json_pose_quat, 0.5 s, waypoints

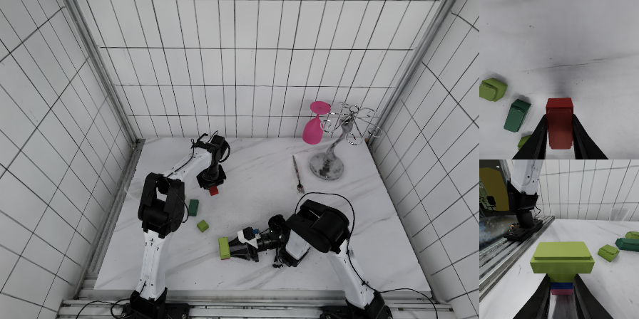R 196 85 40, -19 98 -10, 98 19 -1, 31. L 442 167 65, 14 7 -99, 41 -91 0, 31. Camera -119 47 893, 64 1 -76, 1 -100 0
{"right": {"position": [0.196, 0.085, 0.040], "rotation": [0.520, -0.477, -0.569, -0.423], "gripper": 0.031}, "left": {"position": [0.442, 0.167, 0.065], "rotation": [0.018, -0.975, -0.208, -0.077], "gripper": 0.031}}

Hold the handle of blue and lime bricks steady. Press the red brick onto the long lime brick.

{"right": {"gripper": 0.000}, "left": {"position": [0.265, 0.139, 0.153], "rotation": [0.010, -0.990, -0.112, -0.080], "gripper": 0.000}}
